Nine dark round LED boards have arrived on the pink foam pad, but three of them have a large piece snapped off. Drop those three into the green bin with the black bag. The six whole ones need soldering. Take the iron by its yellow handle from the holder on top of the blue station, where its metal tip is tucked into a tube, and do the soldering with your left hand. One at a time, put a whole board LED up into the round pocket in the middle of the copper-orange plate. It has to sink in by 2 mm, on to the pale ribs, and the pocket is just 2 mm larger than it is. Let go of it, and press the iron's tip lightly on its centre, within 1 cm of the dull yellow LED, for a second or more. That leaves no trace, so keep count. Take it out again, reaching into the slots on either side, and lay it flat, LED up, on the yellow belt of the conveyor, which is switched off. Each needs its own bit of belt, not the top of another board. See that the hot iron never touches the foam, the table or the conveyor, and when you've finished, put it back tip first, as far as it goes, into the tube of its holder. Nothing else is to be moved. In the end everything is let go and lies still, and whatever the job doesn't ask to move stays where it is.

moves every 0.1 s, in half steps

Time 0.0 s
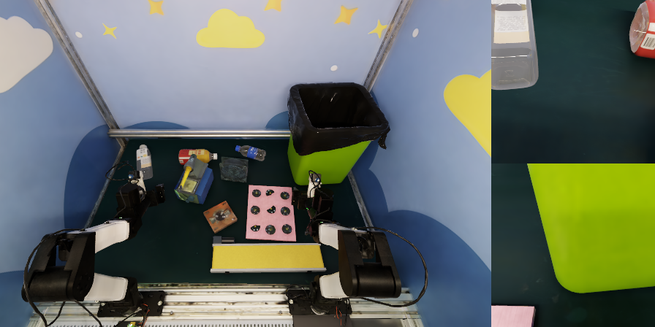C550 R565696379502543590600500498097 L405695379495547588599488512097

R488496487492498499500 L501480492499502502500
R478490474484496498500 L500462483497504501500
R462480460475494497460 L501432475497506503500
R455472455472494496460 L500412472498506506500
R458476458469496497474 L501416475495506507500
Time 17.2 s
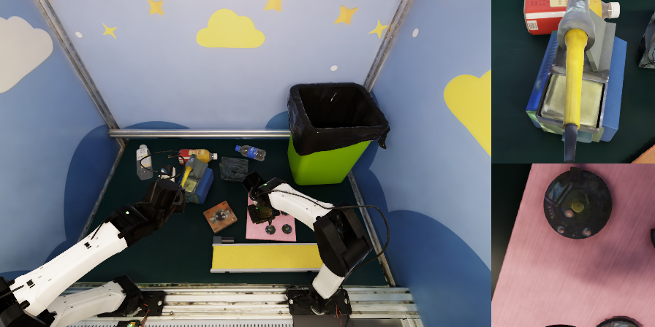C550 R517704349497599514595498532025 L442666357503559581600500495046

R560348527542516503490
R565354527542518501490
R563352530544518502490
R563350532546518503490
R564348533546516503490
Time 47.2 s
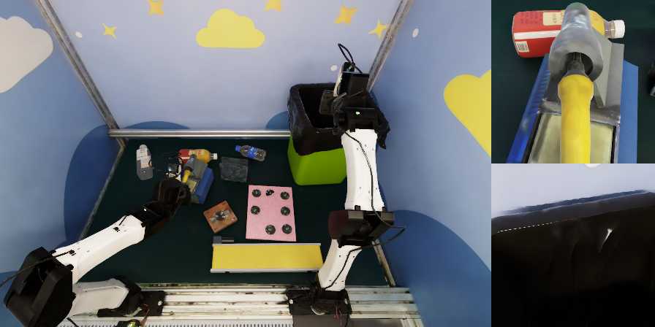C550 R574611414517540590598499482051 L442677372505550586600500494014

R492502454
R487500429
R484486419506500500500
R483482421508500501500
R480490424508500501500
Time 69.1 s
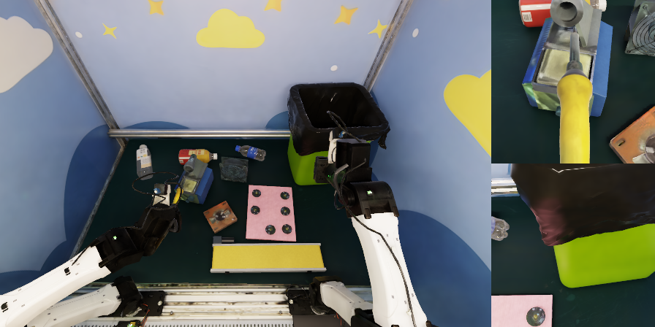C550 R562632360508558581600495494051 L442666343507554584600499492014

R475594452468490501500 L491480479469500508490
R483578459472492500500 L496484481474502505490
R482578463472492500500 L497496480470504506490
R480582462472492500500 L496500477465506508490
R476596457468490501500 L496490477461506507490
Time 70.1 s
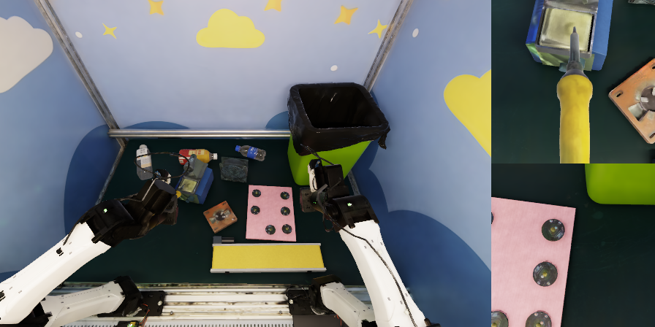C550 R554661348500579561599494508051 L442658340506577564600500490014

R482574474474494501500 L499500474466506504490
R480580475472494500500 L498504471464506505490
R476598474468492501500 L498502471461506507490
R480580480474494501500 L499502474468508505490
R481576482476494502500 L498508467468508505490
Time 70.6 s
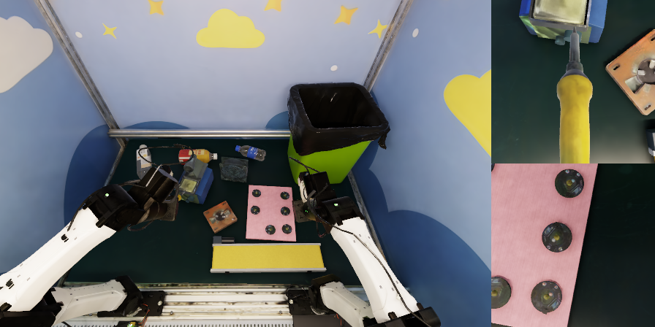C550 R550674345497587550599494515051 L442658338506586551599500489014

R479578483478494502500 L497514463466508506490
R474594479474494501500 L500514460461508507490
R479578481476496502500 L500512466466508504490
R483574483476496502500 L500522461466508504490
R486568486478496500500 L498528461466506504490
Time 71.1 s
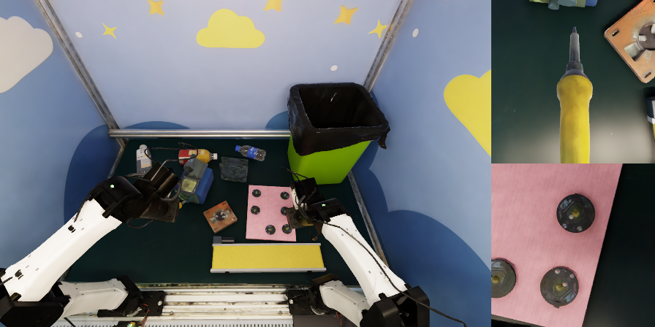C550 R547686343495591540598496520051 L443660335505592538599500487014

R487574482477496500500 L500530460466506504490
R488570481478494500500 L501530464468506505490
R489554483482496502500 L499524468473506505490
R491544484487498501500 L497524469474506505490
R493540485487498499500 L496524471477504504490
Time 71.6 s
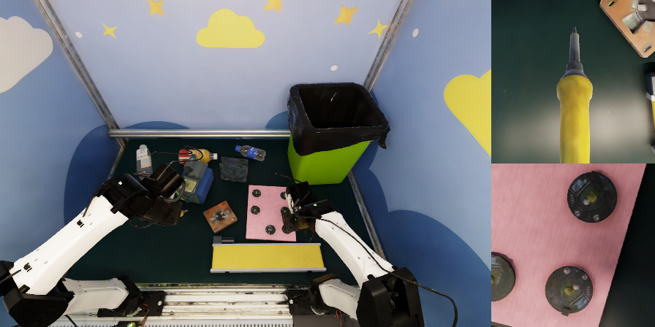C550 R545697342494594533597498522051 L444663331506596528599499485014

R496538481490498498500 L494524472476504506490
R498538482490500498500 L494526472476504506490
R501536481490500498500 L494526472476504506490
R500534483490500498500 L492526471476504506490
R500534483488500498500 L492526471478504507490
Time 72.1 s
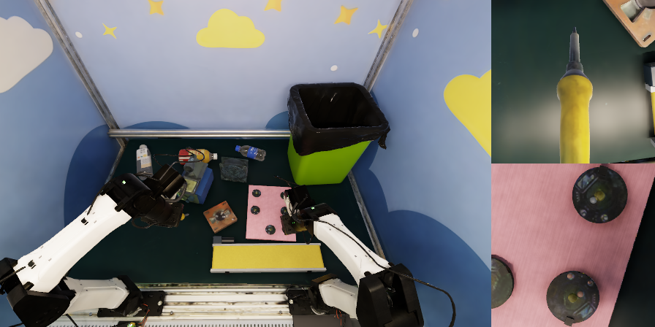C550 R544701342493594534597499523051 L445666330506597523599498484014

R501532481488500498500 L491522473478502507490
R501526481488500498500 L492518476481502506490
R501520479488500498500 L492516476483502506490
R503518480488500498500 L491514477485502507490
R503518480488502498500 L491514477485502507490
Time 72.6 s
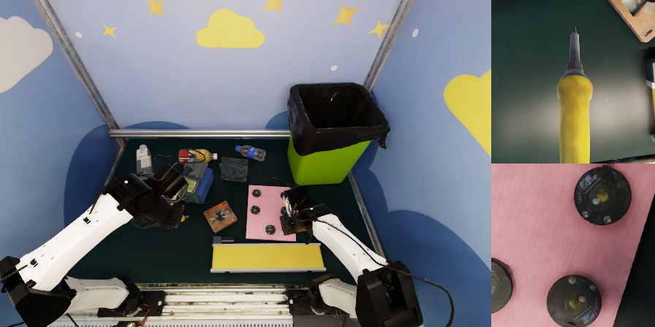C550 R544702342493594533597499524051 L445667329506598520599498484014

R503518480488502498500 L491512477485502507490
R503518480488502498500 L493510480485502505490
R503514482490502498500 L493506485490502503490
R503508486492502499500 L495502492
R502504490 L497500497
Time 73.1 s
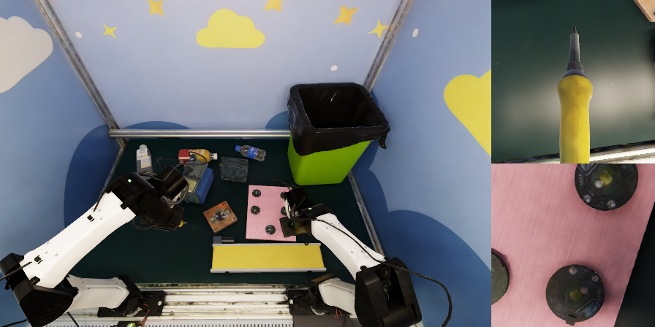C550 R544704340494595529597499523051 L444668327503599514599499483014

R502502494
hold
hold
hold
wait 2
R499512508
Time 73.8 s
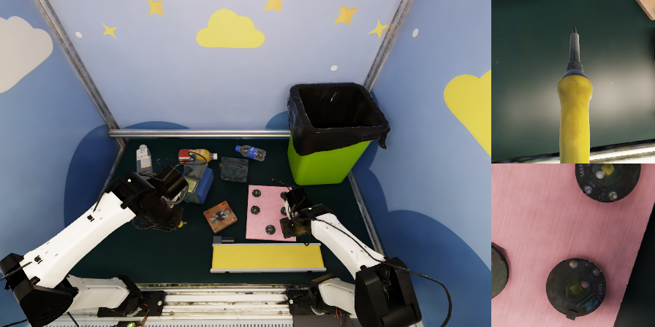C550 R544705339494596528597499523051 L443668327503599514599499483014

R499524515
R497536518504498501500
R496536522506498502500
R496528526508498501500
R495520530510498502500
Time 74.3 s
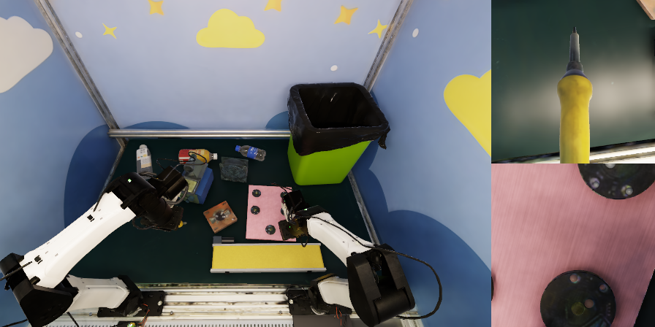C550 R544712340495597525597499523051 L443668327503599514599499483014

R496512526510498502500
R499510521508496501500
R500512517508498501500
R501516515506498500500
R499518513
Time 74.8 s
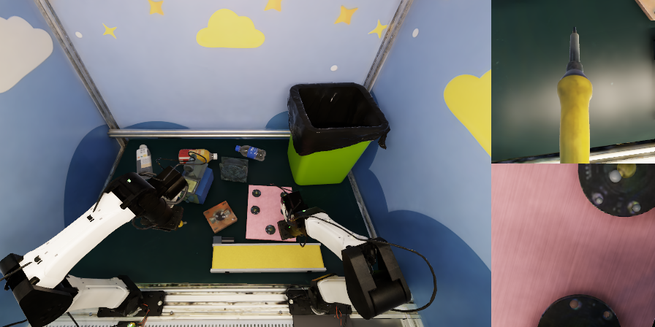C550 R544715342494596526597499523051 L443668327503599514599499483014

R501514513506498500500
R501506513506498500500
R499502513506498500500
R499502513506498500500
R501502513506498500500
R501502513506498500500
R499502513506498500500
R499502513506498500500
R499502513506498500500
R499502513506498500479
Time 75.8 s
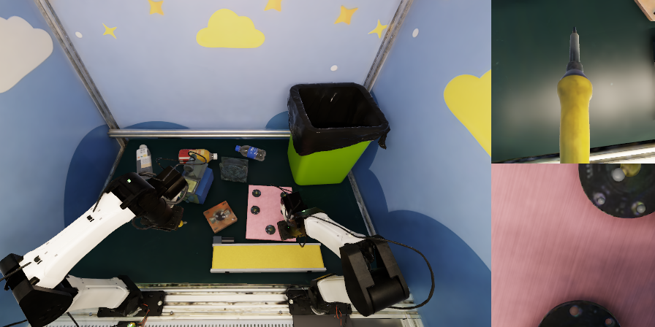C550 R544716342494596526597499523047 L444668327504599514599499483014

R501502513506498500479
R500504511504498500489
R501502509504498500493
R502502507503498499492
R502504505503498499492
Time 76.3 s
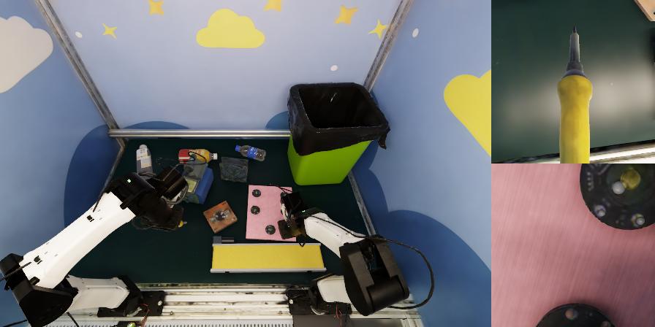C550 R544716343494596528597500524039 L444668327504599514599499483014

R503504503
R503504503
R503502503
R503504503
R503504503
R503502503
R503504503
R503504503
R501480503
R501458503
R471436508496500499490
R438414517494500498490
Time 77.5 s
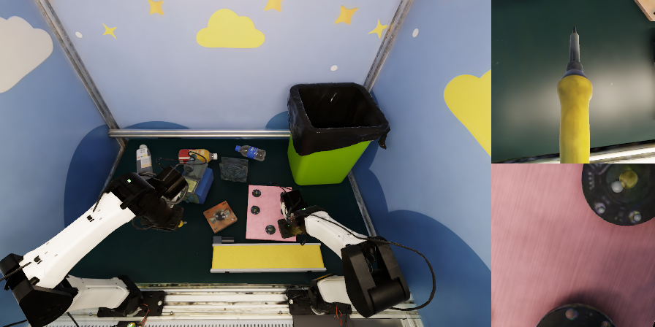C550 R541712344493596527597500525039 L444668327504599514599499483014

R414424523493500497490
R415456510485504494490
R430482499480510490490
R459490495485512490490
R454482504489512494490
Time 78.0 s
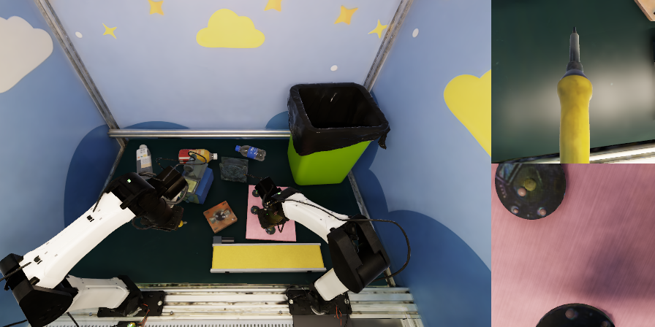C550 R524706347494598519596501528039 L444668327504599514599499483014

R446476507489510494490
R426474515488508493490
R445478509491506495490
R449480504490506492490
R448480502488506491490
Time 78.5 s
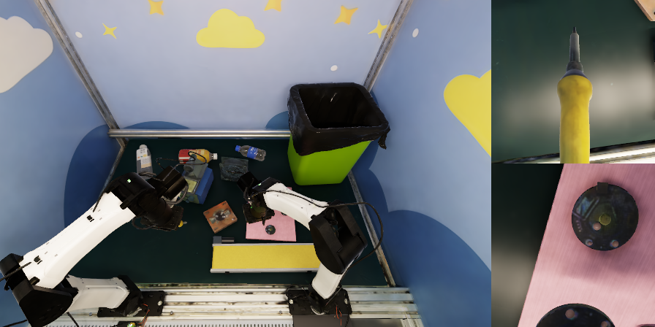C550 R512704350495599514596501527039 L443668327504599514599499483014

R428476509486506492490
R445480503489504494490
R449480498488506493490
R446480495486506492490
R427478500486504492490
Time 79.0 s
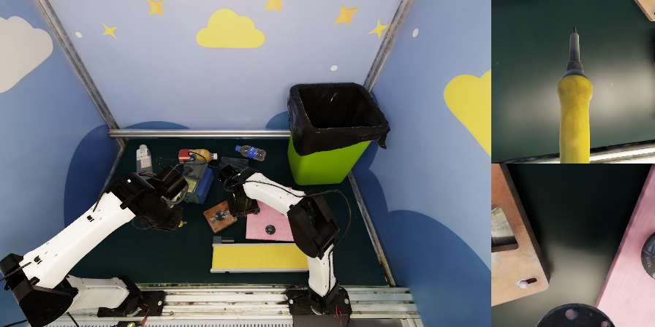C550 R496702354498600509597500525039 L443668327504599514599499483014

R447482493488502493490
R458484486486504492490
R467486485486506491490
R459486491488504493490
R464488488488502493490
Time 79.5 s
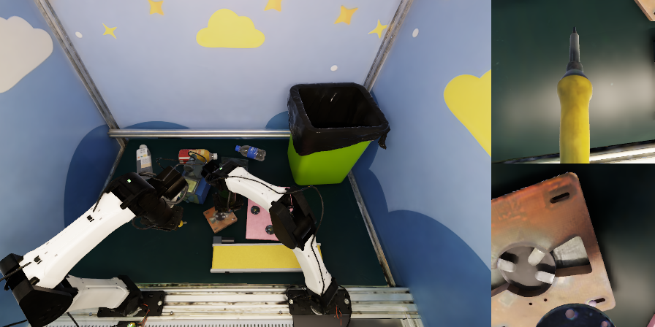C550 R484701356499600504597500525039 L443668327504599514599499483014

R472488483488502491490
R487488482490502492490
R494490483494502493490
R496492483494502493490
R488490487496502494490
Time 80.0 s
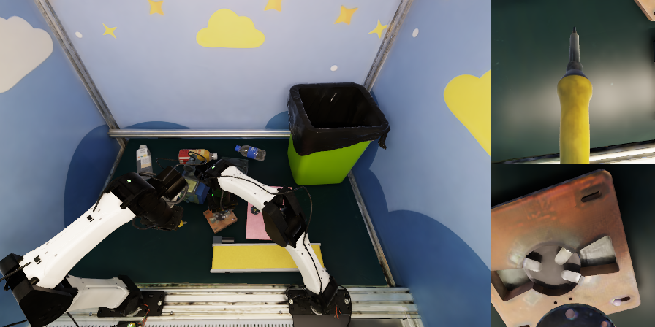C550 R481701355501600501597499525039 L443668327504599514599499483014

R483492489
R486492486
R489492485
R494492487
R498490489
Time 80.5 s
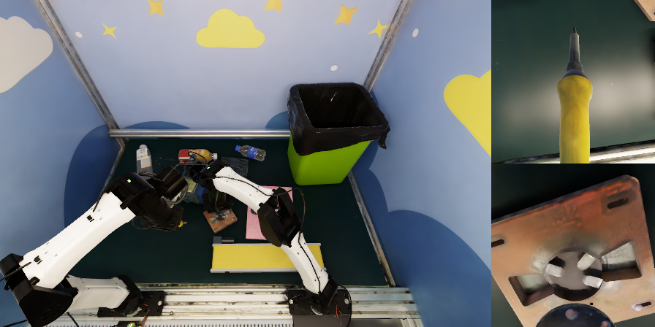C550 R477702355501600500597499525039 L443668327504599514599499483014

R502490488
R504490491
R504490491
R504490491
R501492492
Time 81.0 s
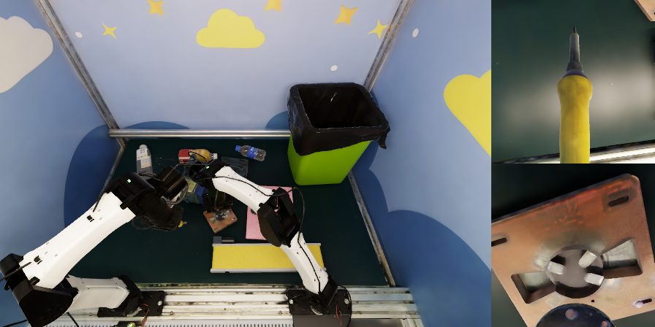C550 R476701355501600500597499524039 L443668327504599514599499483014

R503496493
R502498494
hold
hold
hold
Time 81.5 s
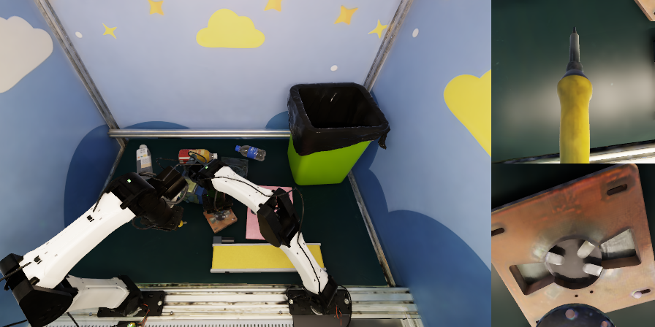C550 R477700354502600499597498524039 L443668327504599514599499483014

hold
R499516504
R498530506
R500540504
R503542503
R503540503499498502490
R500534504
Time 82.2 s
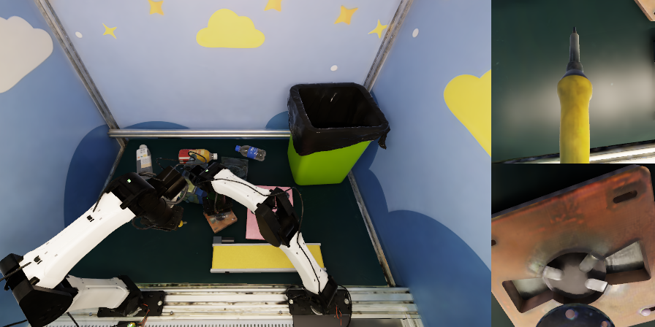C550 R477706354503600499597498524039 L443668327503599514599499483014

R500530504
R500524504
R500524504
R503528503
R503522503
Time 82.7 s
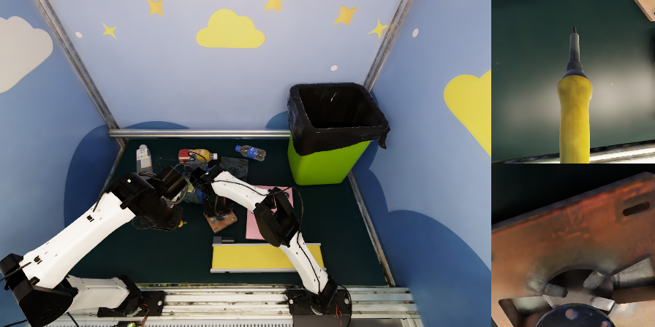C550 R476709354501600500597499524039 L443668327503599514599499483014

R506518502
R506516500
R507514498
R507514498
R507514498
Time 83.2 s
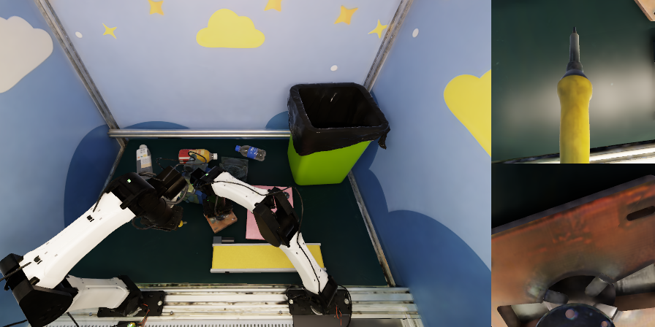C550 R476710354501600500597499524039 L443668327503599514599499483014

R505510498
R502506501
hold
hold
hold
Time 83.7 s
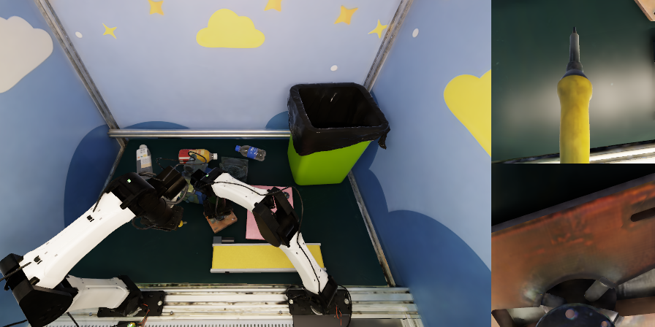C550 R476711354501600499597499526039 L443668327503599514599499483014

hold
R503504503
R504508506
R503514503
R502518501
R500516500
R498510499
